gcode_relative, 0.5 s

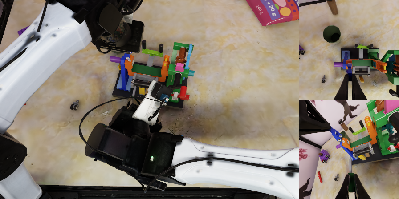R 235 59 159, 88 14 -46, -17 -81 -56, 11. L 374 77 216, 43 -9 -90, -21 -98 0, 7. Camera -2 12 712, 41 1 -91, 1 -100 -1

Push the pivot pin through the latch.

T1 G91 G1 X36.7 Y3.8 Z-12.7 A3.6 B-1.1 C-3.8 S0.0
T2 G91 G1 X-0.3 Y0.2 Z-0.2 A0.0 B0.0 C0.0 S0.0
